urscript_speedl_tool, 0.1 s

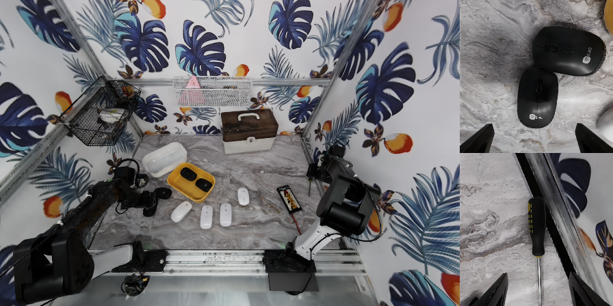R 447 713 422, 16 92 35, 92 -1 -40, 63. L -402 720 277, -1 99 16, 100 0 6, 88. Camera 796, 0 78 63, 100 0 0

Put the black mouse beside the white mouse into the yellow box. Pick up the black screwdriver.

speedl(in_tool([0.000, 0.003, 0.000, 0.00, 0.00, 0.00]), a=5) # right
rq_move(82) # right
speedl(in_tool([0.000, 0.000, 0.000, 0.00, 0.00, 0.00]), a=5) # left
rq_move(13) # left
